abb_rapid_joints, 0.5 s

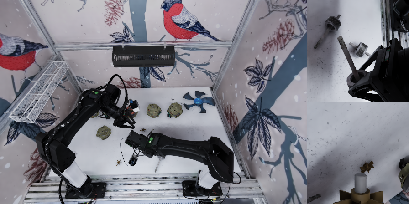R joints 67 91 66 -41 25 -85, 208 5 134, 52 18 -83, 44 78 45, 44. L joints -25 98 98 -81 46 52, 251 50 258, -20 -69 -70, -95 -4 31, 32. Camera -121 -56 880, 64 0 -77, -2 -100 -1
T_ROB_R: MoveAbsJ [67.2,90.5,66.0,-40.5,25.1,-84.6], vmax, fine, tool0;
T_ROB_R: g_MoveTo 43.8;
T_ROB_L: MoveAbsJ [-24.5,97.9,98.1,-80.6,46.2,51.8], vmax, fine, tool0;
T_ROB_L: g_MoveTo 31.9;

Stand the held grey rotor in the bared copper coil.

T_ROB_R: MoveAbsJ [73.8,99.2,70.2,-47.4,46.2,-93.4], vmax, fine, tool0;
T_ROB_R: g_MoveTo 0.0;
T_ROB_L: MoveAbsJ [-27.4,100.9,99.7,-76.6,46.1,46.5], vmax, fine, tool0;
T_ROB_L: g_MoveTo 31.5;
